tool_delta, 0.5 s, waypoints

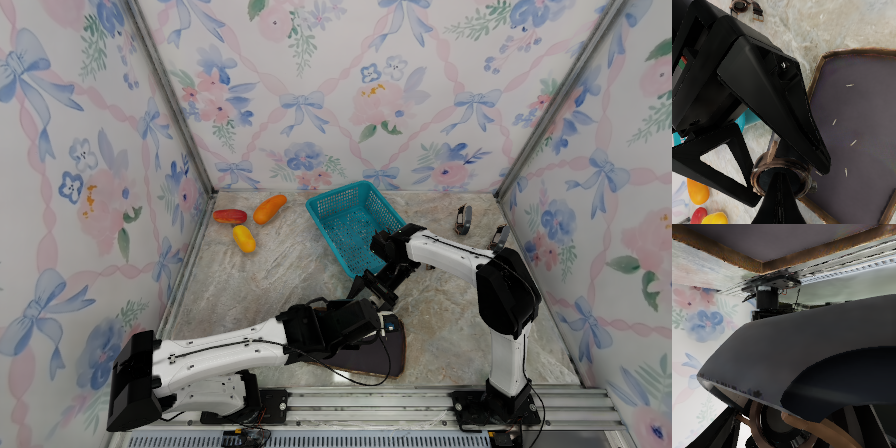R 70 699 302, -70 30 -65, 69 4 -72, 67. L 61 690 291, 37 72 58, 12 59 -80, 1. Camera 871, 2 77 63, 100 -2 0

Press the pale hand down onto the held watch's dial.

R497501500500499501495 L499500500498498499512
